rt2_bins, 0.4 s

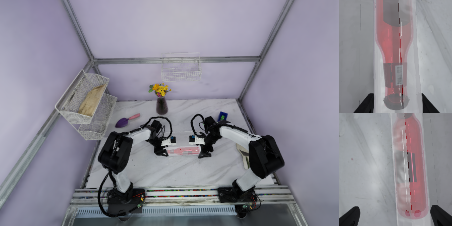R 232 -119 76, -15 46 -88, 99 -1 -17, 92. L 246 83 41, -15 -53 -84, -98 1 17, 54. Camera -146 61 888, 65 0 -76, -2 -100 -1

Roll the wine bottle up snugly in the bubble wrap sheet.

0 116 126 129 126 76 128 3 133 126 130 128 180 129 137
